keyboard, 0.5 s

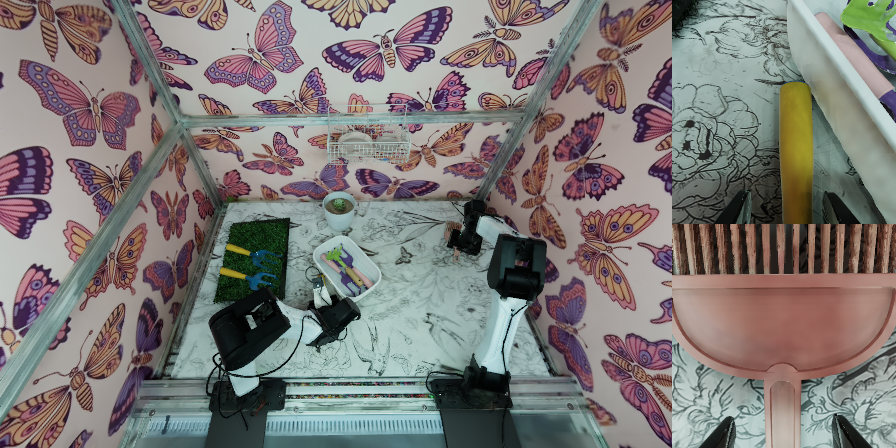R 456 882 594, 9 97 24, 92 1 -39, 53. L -53 879 399, -13 58 80, 97 -9 23, 39. Camera 905, -1 77 63, 100 1 0

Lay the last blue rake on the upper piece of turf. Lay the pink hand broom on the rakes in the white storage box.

R> f8 L> a1 f7 w10 x1
